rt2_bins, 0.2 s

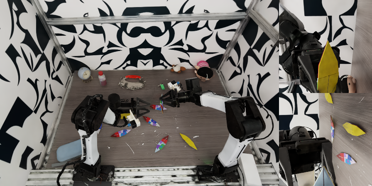R 347 -46 154, 3 96 -29, 3 -29 -96, 32. L 300 38 150, 0 -100 -1, -1 1 -100, 57. Camera -148 70 882, 60 1 -80, 1 -100 -1

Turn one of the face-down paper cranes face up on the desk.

0 130 118 121 98 126 129 184 128 128 128 128 128 128 101
